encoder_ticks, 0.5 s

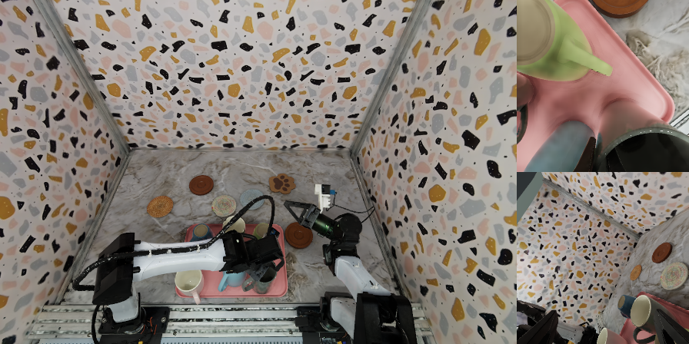R joints -3 62 17 58 -61 72, 266 -172 251, 52 85 11, 47 -17 -87, 91. L joints -75 104 82 -51 -12 -31, 141 -74 107, 28 -22 -93, -66 -75 -2, 10. Camera -137 -56 886, 65 -2 -76, -1 -100 2
2016,2756,2236,2706,1349,2871,91,1196,3235,2977,1473,1911,1693,10

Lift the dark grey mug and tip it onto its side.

2016,2756,2236,2706,1349,2871,92,1269,3045,2832,1622,1998,1548,0
